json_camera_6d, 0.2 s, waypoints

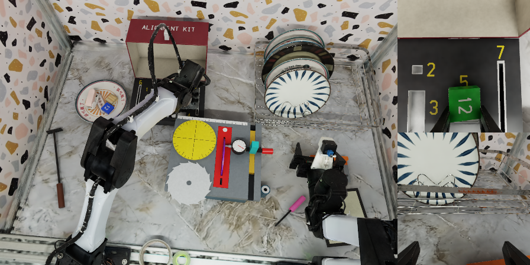R 349 49 868, 16 -74 65, 99 12 -11, 93. L -49 -114 981, 2 -7 100, 100 5 -1, 33. Camera 887, 1 -43 -90
{"right": {"position": [0.349, 0.049, 0.868], "rotation": [0.002, -0.658, -0.753, 0.986, 0.125, -0.106], "gripper": 0.093}, "left": {"position": [-0.049, -0.114, 0.981], "rotation": [0.050, -0.996, -0.075, 0.999, 0.051, -0.012], "gripper": 0.033}}

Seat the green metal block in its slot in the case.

{"right": {"position": [0.349, 0.049, 0.868], "rotation": [0.004, -0.658, -0.753, 0.986, 0.126, -0.105], "gripper": 0.093}, "left": {"position": [-0.048, -0.117, 0.975], "rotation": [0.040, -0.995, -0.088, 0.999, 0.041, -0.006], "gripper": 0.000}}
